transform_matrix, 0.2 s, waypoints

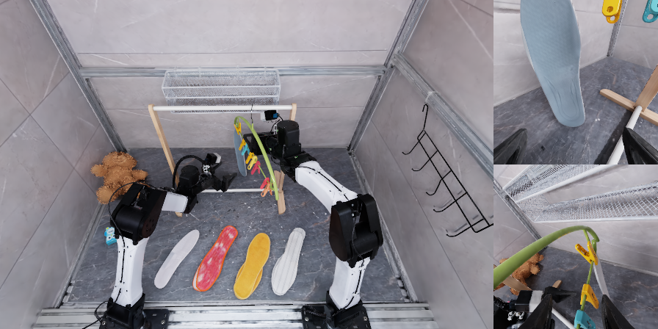R 522 -60 298, 73 63 -25, 52 -76 -38, 47. L 520 41 119, 66 -74 -14, -74 -67 7, 90. Camera -130 -33 895, 66 -1 -75, -2 -100 0
right matrix: 0.431 0.525 0.734 0.522 -0.151 -0.760 0.632 -0.060 0.890 -0.383 -0.249 0.298; gripper: 0.047
left matrix: 0.145 -0.736 0.662 0.520 -0.060 -0.674 -0.736 0.041 0.988 0.067 -0.141 0.119; gripper: 0.090

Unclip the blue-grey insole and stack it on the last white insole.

right matrix: 0.429 0.528 0.733 0.522 -0.151 -0.758 0.634 -0.060 0.890 -0.383 -0.246 0.298; gripper: 0.048
left matrix: 0.034 -0.755 0.655 0.523 -0.012 -0.655 -0.755 0.043 0.999 0.017 -0.031 0.137; gripper: 0.091
